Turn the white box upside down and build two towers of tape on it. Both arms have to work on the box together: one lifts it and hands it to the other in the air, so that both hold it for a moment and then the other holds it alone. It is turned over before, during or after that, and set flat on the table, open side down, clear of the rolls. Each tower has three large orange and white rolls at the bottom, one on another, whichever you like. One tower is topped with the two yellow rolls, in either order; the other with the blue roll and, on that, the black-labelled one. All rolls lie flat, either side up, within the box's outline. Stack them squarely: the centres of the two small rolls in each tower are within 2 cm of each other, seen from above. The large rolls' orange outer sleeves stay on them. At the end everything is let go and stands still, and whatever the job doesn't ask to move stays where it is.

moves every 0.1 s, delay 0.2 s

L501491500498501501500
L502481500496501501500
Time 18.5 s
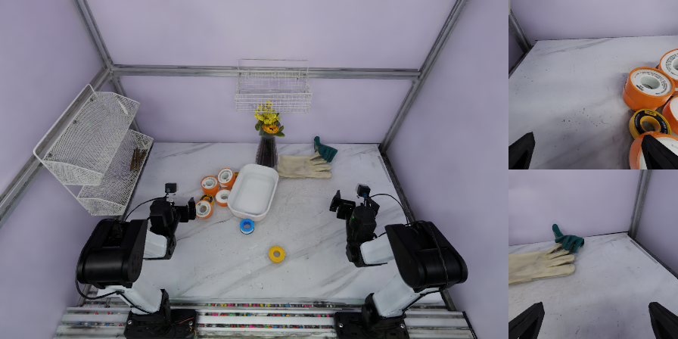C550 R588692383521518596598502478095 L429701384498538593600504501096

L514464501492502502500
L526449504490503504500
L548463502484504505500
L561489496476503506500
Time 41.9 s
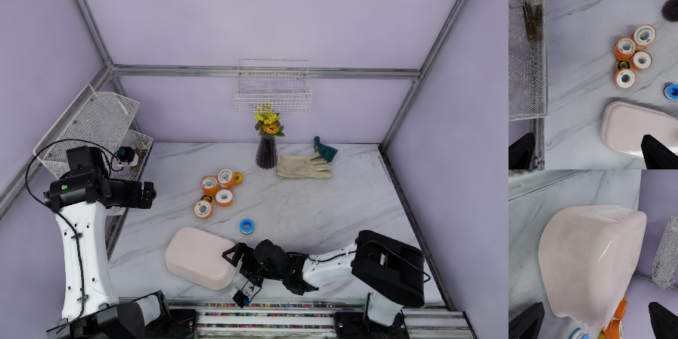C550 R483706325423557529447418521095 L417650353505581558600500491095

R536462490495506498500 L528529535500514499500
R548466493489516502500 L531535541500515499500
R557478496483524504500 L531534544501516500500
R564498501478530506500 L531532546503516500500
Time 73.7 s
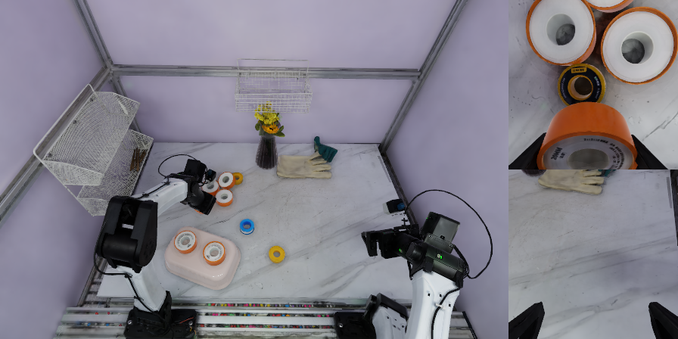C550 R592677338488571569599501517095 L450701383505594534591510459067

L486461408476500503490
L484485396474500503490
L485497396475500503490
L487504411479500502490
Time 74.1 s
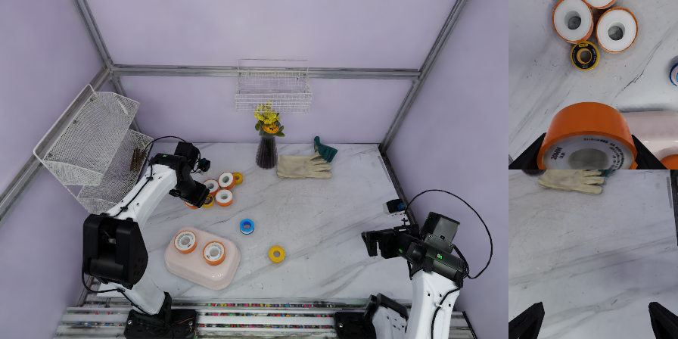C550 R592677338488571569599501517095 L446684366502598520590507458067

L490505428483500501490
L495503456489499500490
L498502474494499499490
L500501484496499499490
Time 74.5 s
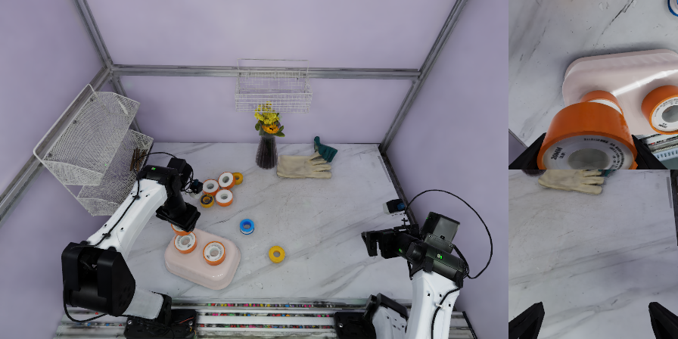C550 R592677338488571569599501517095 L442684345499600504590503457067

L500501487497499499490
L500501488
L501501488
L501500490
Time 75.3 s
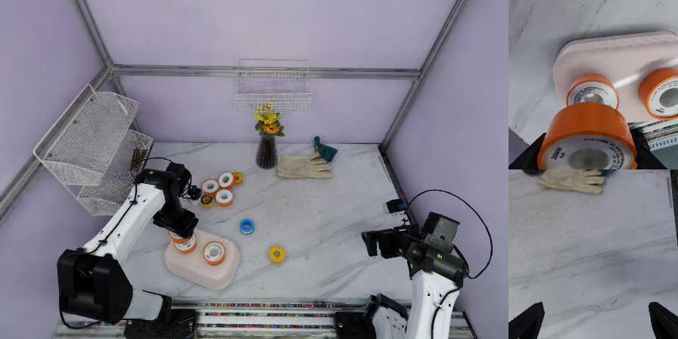C550 R592677338488571569599501517095 L442685341499600500591501457067

hold
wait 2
L500508500
L500514500
L500517501
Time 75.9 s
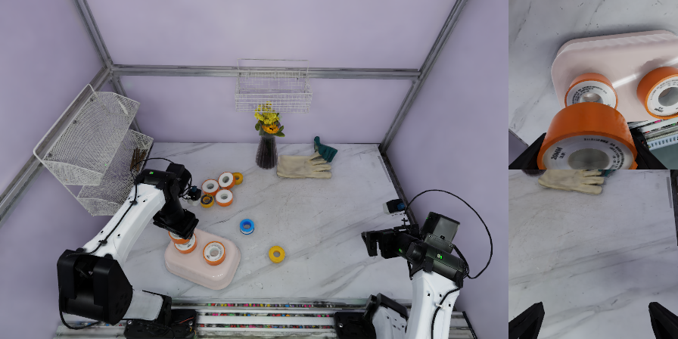C550 R592677338488571569599501517095 L442685340499600499590500457067

L501511505
L501508507504500499490
L501507508504500499490
L501509506503500499490
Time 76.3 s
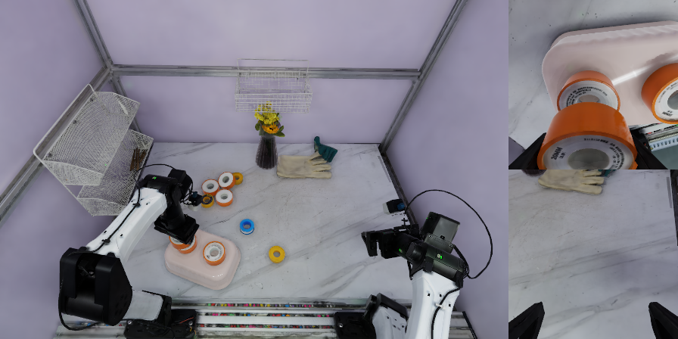C550 R592677338488571569599501517095 L442690339499600498590500457067

L501509506
L501509506
L501509506
L500506507
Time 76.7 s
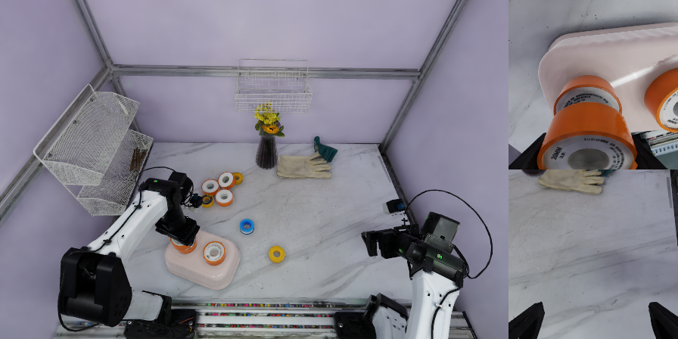C550 R592677338488571569599501517095 L442693339499600498590500457067

L500503506
L500501506
L500501505
L500501505
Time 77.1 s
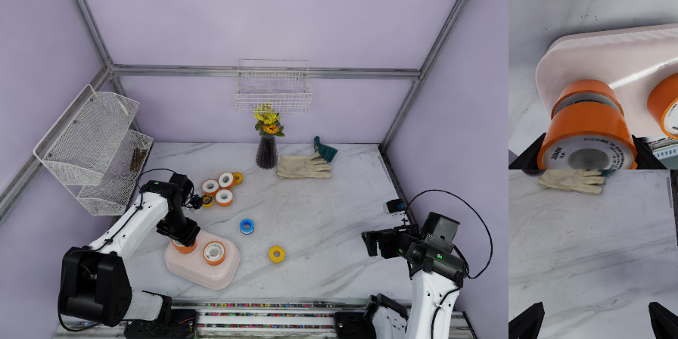C550 R592677338488571569599501517095 L442694339500600499590500457067

L500501504
L500501503
L500501502
hold
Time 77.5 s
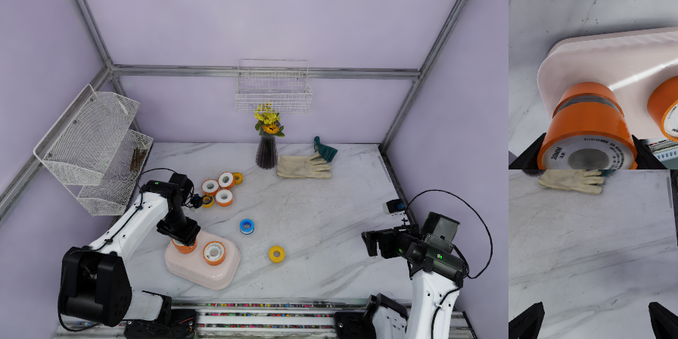C550 R592677338488571569599501517095 L442694340500600500590500457067

hold
hold
hold
L500501500500500500530
L500501500500500500530
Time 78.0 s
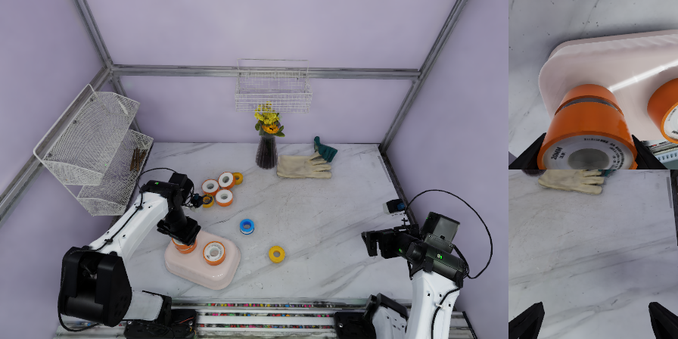C550 R592677338488571569599501517095 L442694340500600501590500457067

L500501500500500500520
hold
hold
hold
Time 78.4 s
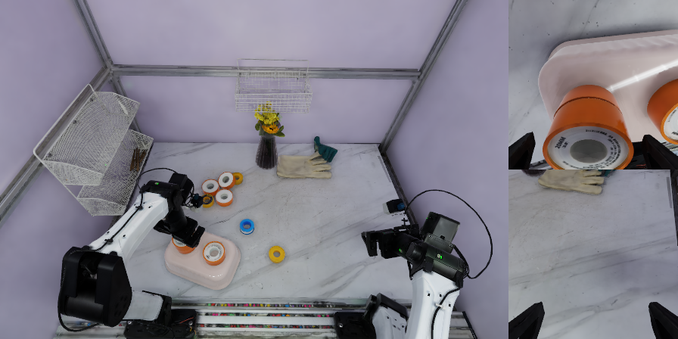C550 R592677338488571569599501517095 L442694340500600501590500457095

L500489500
L500478500
L502456508501502498500
L505440517503503497500
L512459539504505494500
L517489553503507493500
L521518564501508492500
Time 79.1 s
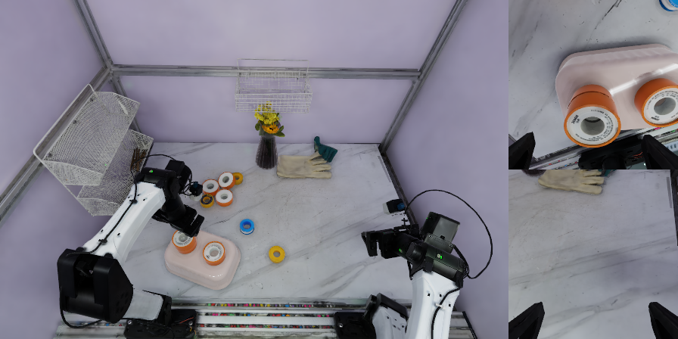C550 R592677338488571569599501517095 L445679348504600508589500455095

L523527574504508491500
L525524584510508489500
L526520589514508488500
L527520590515508488500
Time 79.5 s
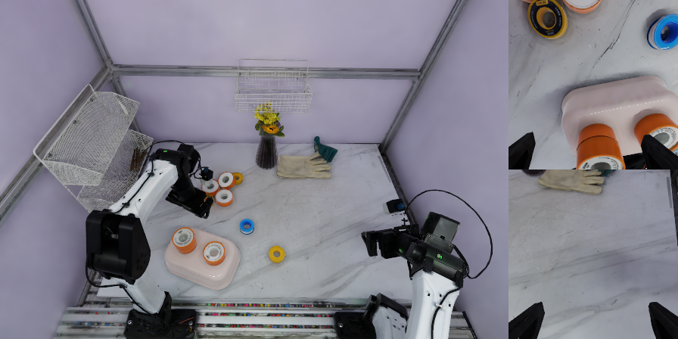C550 R592677338488571569599501517095 L452690371512599505585492449095

L527521589514508488500
L526522587513508488500
L525521584512508488500
L520516569510506490500
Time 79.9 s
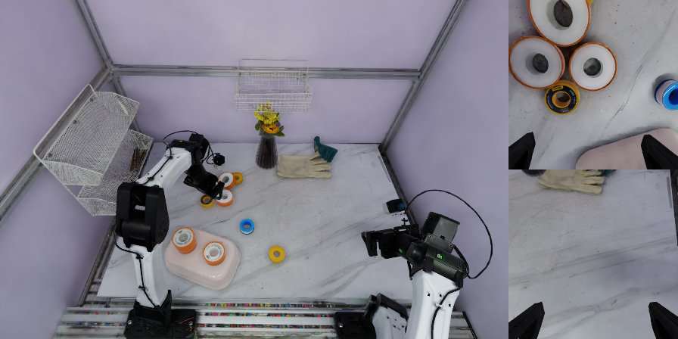C550 R592677338488571569599501517095 L460698393522597512581489443095

L517511553508505492500
L511504530506504494500
L506498516504503496500
L503496507502502497500
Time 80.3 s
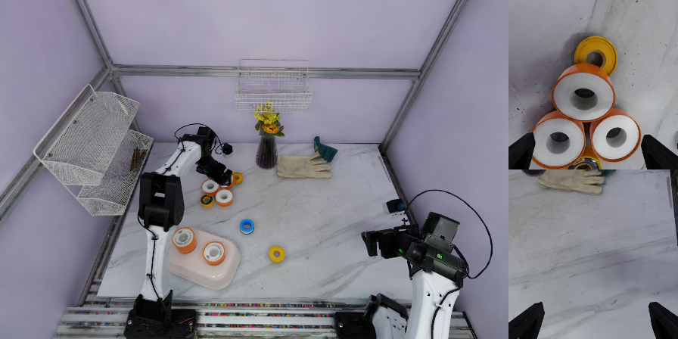C550 R592677338488571569599501517095 L466705411530594518577487438095

L502496507502501498500
L501498506
L500500505
L500501504
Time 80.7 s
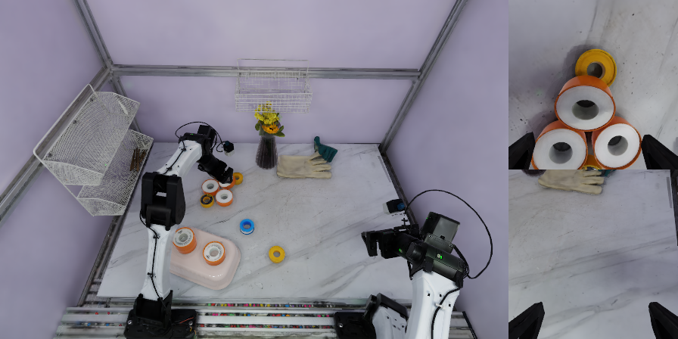C550 R592677338488571569599501517095 L466704412532593519576487437095

L500501502
L500501501
hold
hold
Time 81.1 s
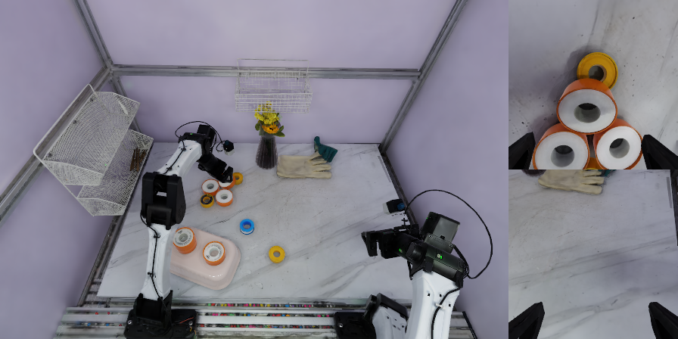C550 R592677338488571569599501517095 L466704413533593519576486437095

L503509504
L506519507
L509527509
L511529509
L510523508
L511517507
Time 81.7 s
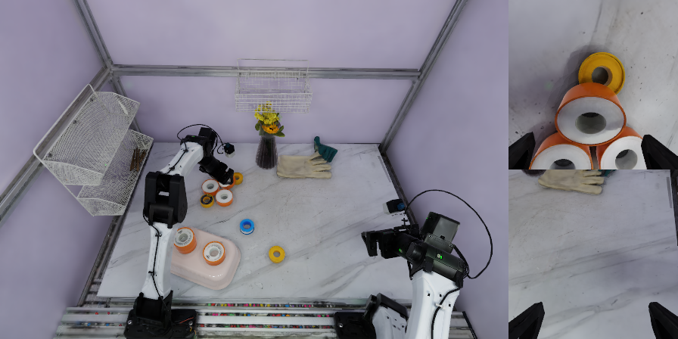C550 R592677338488571569599501517095 L467711415533593518576485437095

L509511504
L506509501
L504507499
L503506498
